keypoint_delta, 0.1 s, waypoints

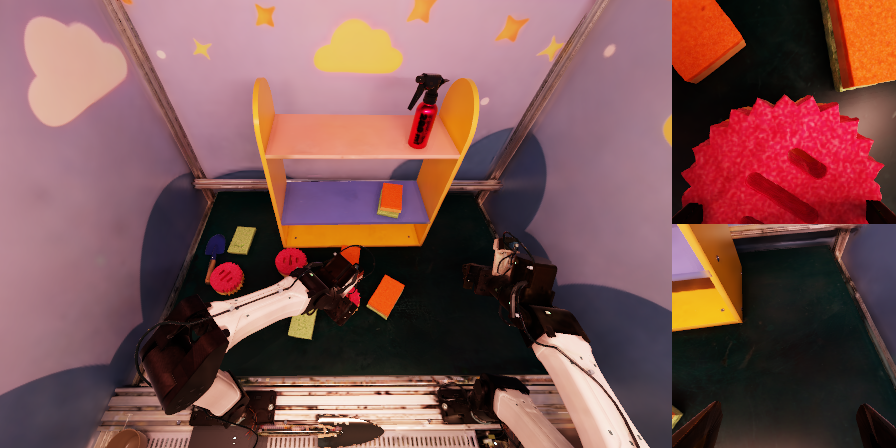R 406 623 345, 11 62 78, 99 0 -14, 96. L 13 731 299, 27 93 26, 69 0 -73, 84. Camera 799, 1 78 63, 100 -1 0

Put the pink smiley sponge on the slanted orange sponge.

R500500499497500502506499501 L517471504473499531528500471
